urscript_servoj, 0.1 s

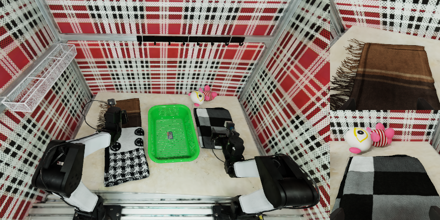R joints 3 89 15 60 7 0, 378 -306 114, 97 -8 -25, -7 -100 3, 87. L joints -10 95 48 22 -22 -11, 468 286 148, 88 23 -41, 26 -97 1, 64. Camera -67 20 807, 65 -1 -76, 0 -100 1
servoj([0.0490, 1.5461, 0.2638, 1.0410, 0.1206, -0.0080]) # right
rq_move(0) # right
servoj([-0.1742, 1.6647, 0.8341, 0.3770, -0.3897, -0.2002]) # left
rq_move(67) # left

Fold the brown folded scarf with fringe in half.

servoj([-0.2128, 1.8120, 1.0916, 0.0787, -0.3480, -0.2411]) # left
rq_move(85) # left
